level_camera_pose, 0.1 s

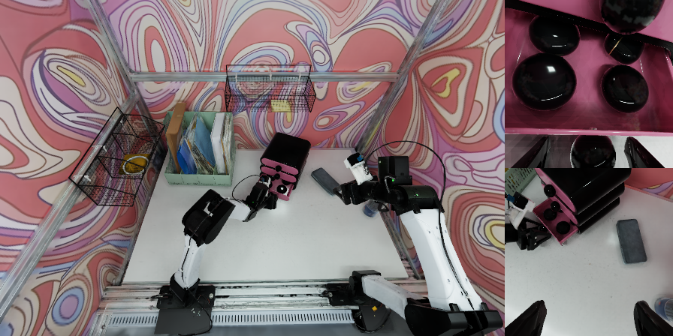R 320 589 408, -27 73 63, 92 0 39, 73. L 82 858 541, 48 59 65, 88 -28 -39, 62. Camera 881, 0 77 64, 100 0 0
R580647352473573563592500539073 L520715385548559565588472461062

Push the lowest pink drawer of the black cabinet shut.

L524709393549544576586464465062
